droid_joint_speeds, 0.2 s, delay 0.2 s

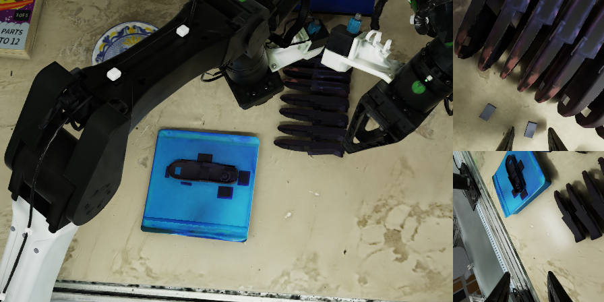R joints 15 104 83 -81 -38 -36, 254 -130 139, -34 56 -75, 59 -50 -64, 39. L joints -38 133 109 -58 3 26, 371 -3 23, 6 -13 -99, -90 -43 0, 33. Camera 3 2 860, 31 4 -95, 1 -100 -4

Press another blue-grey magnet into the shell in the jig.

[0.00, 0.00, 0.00, 0.00, 0.00, 0.00, 0.59, 0.00, 0.03, -0.03, 0.06, 0.00, 0.00, 0.64]
